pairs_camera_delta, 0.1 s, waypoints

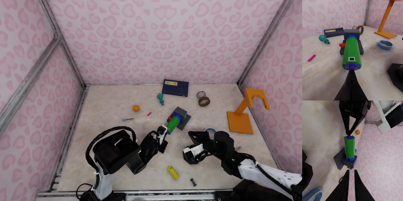R 202 171 821, -59 -31 75, -33 -75 -58, 12. L 76 189 889, 58 -42 70, 80 46 -39, 0. Camera 871, 0 -63 -78

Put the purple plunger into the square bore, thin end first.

R: position x=+0 y=-1 z=-1 rotation rx=-0.1 ry=-0.1 rz=+0.1 grip=-1 | L: position x=-2 y=+3 z=+0 rotation rx=-1.4 ry=-1.7 rz=+0.6
